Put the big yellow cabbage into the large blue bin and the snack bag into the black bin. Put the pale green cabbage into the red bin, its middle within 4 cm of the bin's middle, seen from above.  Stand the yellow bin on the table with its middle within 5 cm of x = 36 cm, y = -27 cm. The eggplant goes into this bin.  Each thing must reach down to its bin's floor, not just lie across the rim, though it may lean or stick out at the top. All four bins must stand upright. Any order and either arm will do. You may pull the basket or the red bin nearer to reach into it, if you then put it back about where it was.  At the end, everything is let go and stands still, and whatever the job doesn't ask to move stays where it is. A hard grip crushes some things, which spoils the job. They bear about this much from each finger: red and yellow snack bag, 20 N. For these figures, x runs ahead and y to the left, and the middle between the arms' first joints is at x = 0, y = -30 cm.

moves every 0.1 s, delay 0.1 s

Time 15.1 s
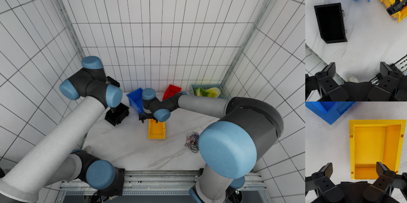C549 R492696372500600500600500499085 L434646367498600498575500434085

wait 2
R503501503500502501500
R510501514500506502500
R521500531501512505500
R537500551502519508500
R555499571504527512500
R576497588506534515500
R597494600508540517500
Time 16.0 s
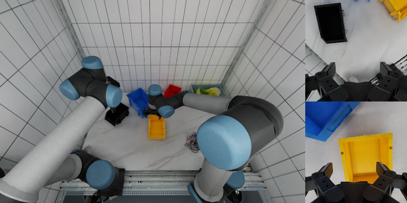C549 R504696389492600504597509478085 L434646367498600498575500434085

R582495579507533513500
R598492582508536514500
R616490582510539515500
R597492563508531512500
R618489565510535514500
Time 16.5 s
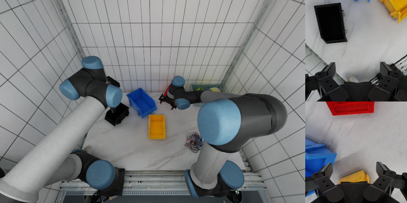C549 R531693412482597517582525448085 L434646367498600498575500434085

R590491545508526510500
R612488547510531511500
R633485544513535512500
R611487534511529509500
R629484529513532510500
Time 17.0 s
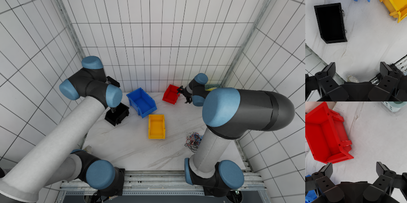C549 R564689427479592534558540428085 L434646367498600498575500434085

R637482521514533509500
R610486513511527507500
R617484506512528507500
R615484499512527506500
R613484494512526506500
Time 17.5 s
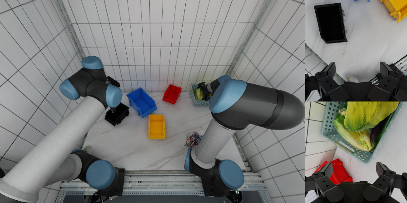C549 R603684432486584552528554421085 L434646367498600498575500434085

R602485490511523505500
R578489490508517503500
R552493491505511502500
R530496494503507501500
R515499496502504501500
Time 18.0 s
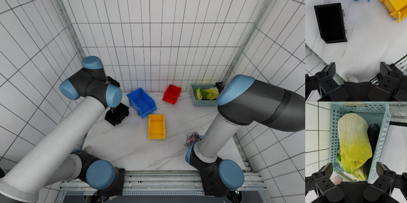C549 R625681430493579561514561422085 L434646367498600498575500434085

R507500497
R503501498
R501501498
R500501498
hold
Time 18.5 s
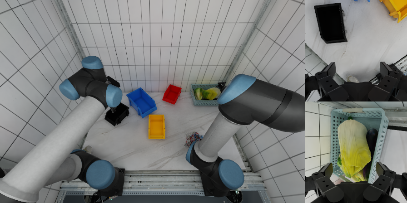C549 R626680430494579562512562422085 L434646367498600498575500434085

hold
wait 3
R500505504
R499509508499499500500
R499514511
R498517514500498500500
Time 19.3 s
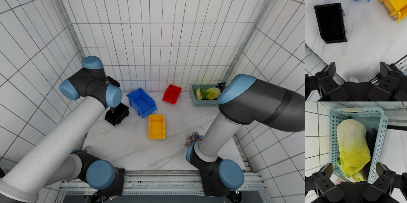C549 R626682430493579561512562422085 L434646367498600498575500434085

R499514512
R499515513
R498516514
R498517515
R498518517
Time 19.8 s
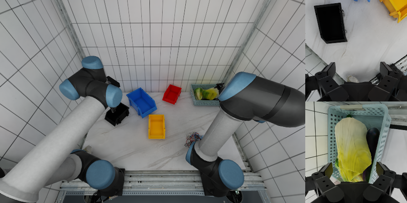C549 R626687434492579561513562422085 L434646367498600498575500434085

R498519517
R498520517
R498520517
R498516514
R499511510499500499460
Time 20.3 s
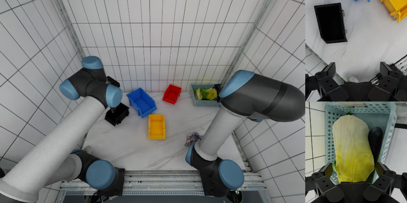C549 R625692438492578561513562423085 L434646367498600498575500434085

R500507507499500499460
R500504505499500499460
R500502503
R500501503500500500460
R500502501500500500460
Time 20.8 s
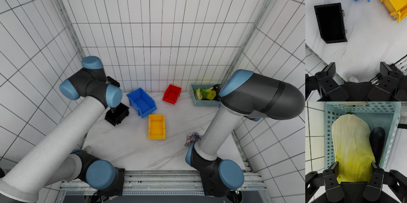C549 R625693439493579561513562423055 L434646367498600498575500434085

R500503500500500500460
R500503500499500500460
R500503500
R499503500
R499503499
R499503499
R499497499
R499491499
R499485499
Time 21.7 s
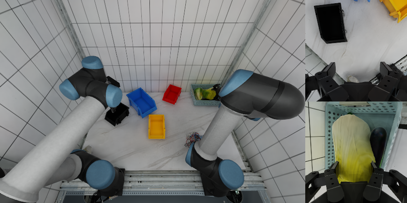C549 R625692440493579561513561422055 L434646367498600498575500434085

R500480499
R500475500
R500473501
R501471501
R501471501
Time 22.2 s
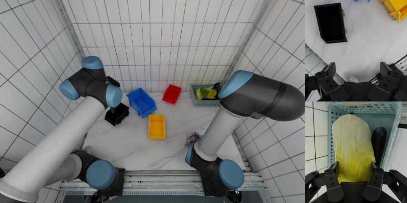C549 R625687439493579560513561422055 L434646367498600498575500434085

R500473496
R499475492
R499477487
R499478484
R499480482
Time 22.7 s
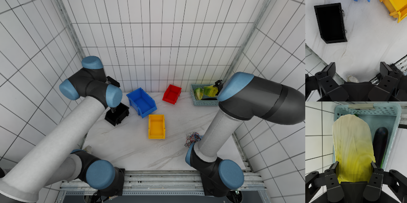C549 R625681437493579560513561422055 L434646367498600498575500434085

R498481481
R499483483
R498484482
R498484482
R498483481
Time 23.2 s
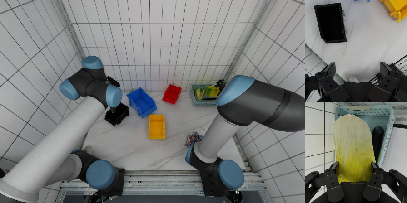C549 R624676432493579560513561422055 L434646367498600498575500434085

R498483480
R498482480
R498482480
R498484482
R498484482
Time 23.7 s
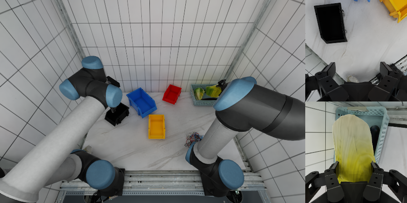C549 R623671426493579560513561422055 L434646367498600498575500434085

R498484482
R498484481
R498483480
R498483480
R498483479
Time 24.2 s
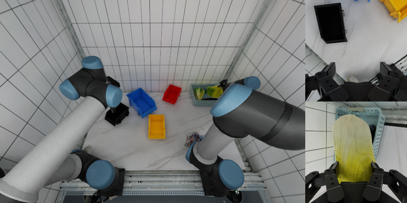C549 R623667421493579560513561422055 L434646367498600498575500434085

R498485482
R498489487
R499492491
R499495495
R499497497
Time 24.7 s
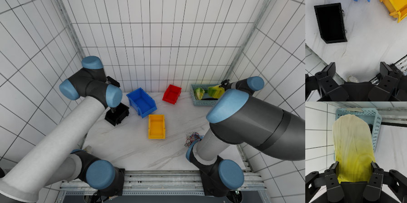C549 R622664418493579560513561422055 L434646367498600498575500434085

R500498498
R500498498
hold
hold
hold
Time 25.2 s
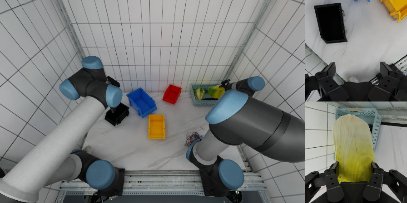C549 R622664417493579561513561422055 L434646367498600498575500434085

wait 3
R495500504500498500490
R482498513499492499490
R461495526498483497490
R434491540496471495490
R404488552495460493490
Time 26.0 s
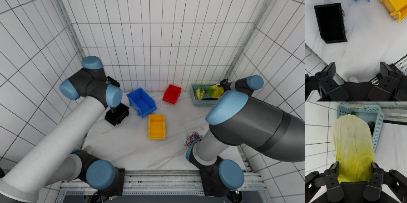C549 R614663422487580558524560423055 L434646367498600498575500434085

R373485559495449491490
R393488547496458493490
R370487544496452492490
R402490530497465494490
R374489527497457492490
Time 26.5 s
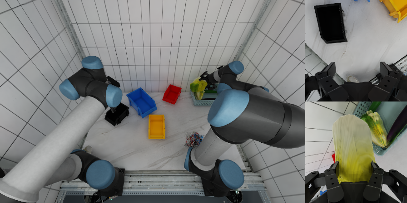C549 R584659435470584546558554438055 L434646367498600498575500434085

R346488519497449491490
R370490513498457493490
R346489503498450492490
R385492498499463495490
R364492487499456494490
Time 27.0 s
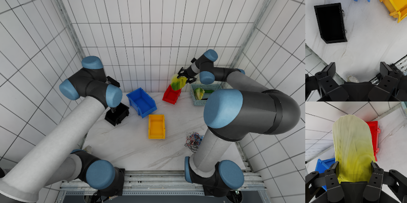C549 R544656440460588527583547470055 L434646367498600498575500434085

R397494488500467496490
R377494476500461495490
R367493465500458495490
R392495469500466496490
R391495463500465496490
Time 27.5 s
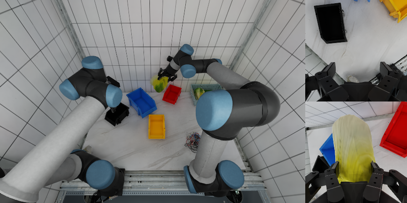C549 R508654434457590509590543505055 L434646367498600498575500434085

R405496462500469496490
R422497467500475497490
R445498476500482498490
R466499485500489499490
R481500493500494499490
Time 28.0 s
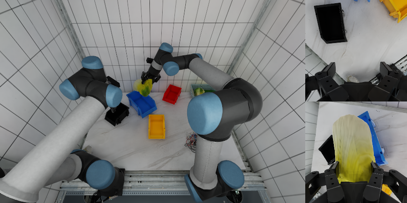C549 R484652424458591498587540529055 L434646367498600498575500434085

R490500497500497499490
R495501499
R497501500
R498501501
hold
